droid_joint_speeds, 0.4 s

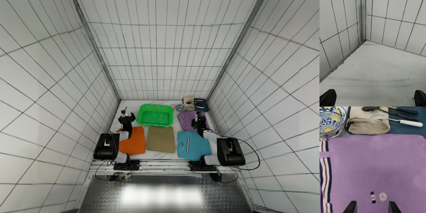R joints 2 81 31 13 8 1, 378 -310 101, 80 -10 -59, -8 -99 7, 35. L joints -1 85 25 46 -23 -9, 396 366 159, 90 38 -23, 40 -91 6, 92. Camera -130 38 901, 65 1 -76, 1 -100 0

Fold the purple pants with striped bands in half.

[0.29, 0.11, 0.36, -0.55, 0.02, -0.07, 0.63, 0.00, 0.00, 0.00, 0.00, 0.00, 0.00, 0.00]
